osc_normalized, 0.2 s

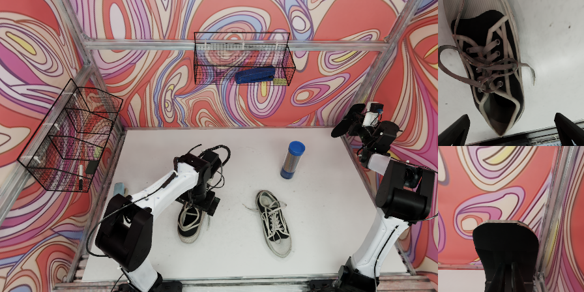R 581 -478 242, 100 0 -1, 0 -100 -1, 6. L 249 160 116, 2 5 -100, -39 -92 -6, 92. Camera -132 95 884, 65 -2 -76, -2 -100 0

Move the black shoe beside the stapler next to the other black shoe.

[0.002, 0.001, -0.004, -0.006, -0.001, 0.001, 1.00, 0.006, 0.049, 0.001, -0.017, 0.027, 0.117, -1.00]
